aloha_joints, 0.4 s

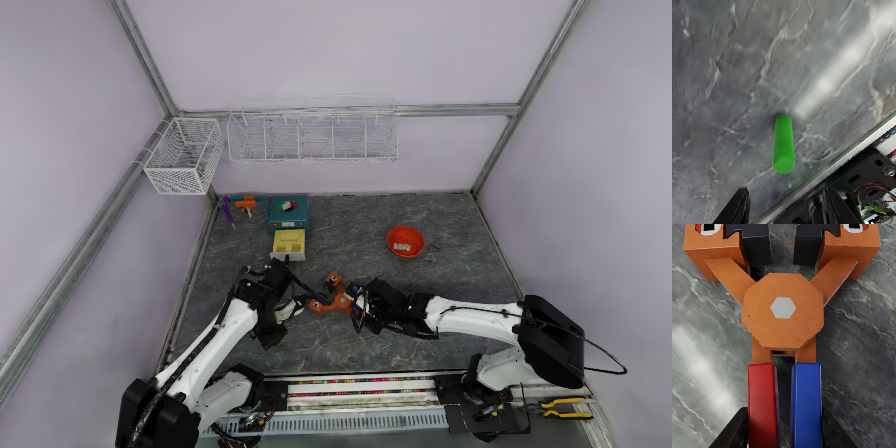R joints 56 85 43 -15 2 0, 204 -16 53, 34 43 -83, 81 -58 4, 40. L joints -24 62 46 -75 0 27, 131 248 93, -3 3 -100, -78 -63 1, 46. Camera -106 77 873, 63 -2 -78, -3 -100 0
[-0.420, 1.086, 0.799, -1.308, -0.006, 0.468, 0.48, 0.975, 1.482, 0.750, -0.259, 0.041, 0.002, 0.42]

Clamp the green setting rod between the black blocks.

[-0.419, 1.075, 0.819, -1.309, -0.006, 0.452, 0.48, 0.976, 1.447, 0.766, -0.204, 0.072, 0.067, 0.00]
